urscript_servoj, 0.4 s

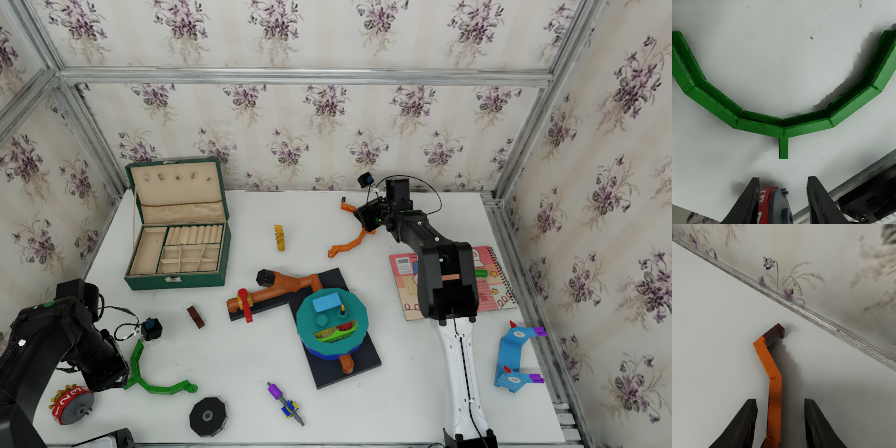R joints 7 149 117 -8 -22 -18, 647 -152 34, 66 47 -58, 59 -81 1, 34. L joints 19 71 44 -63 0 69, 169 362 65, 1 1 -100, -76 -65 -1, 33. Camera -113 -62 867, 65 -1 -76, 0 -100 2
servoj([0.1173, 2.6081, 2.0476, -0.1384, -0.3901, -0.3169]) # right
rq_move(158) # right
servoj([0.3254, 1.2363, 0.7710, -1.1035, -0.0032, 1.1960]) # left
rq_move(159) # left

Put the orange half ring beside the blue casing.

servoj([0.1340, 2.6841, 2.1519, -0.1624, -0.3832, -0.2971]) # right
rq_move(159) # right
servoj([0.3254, 1.2363, 0.7710, -1.1035, -0.0032, 1.1949]) # left
rq_move(161) # left
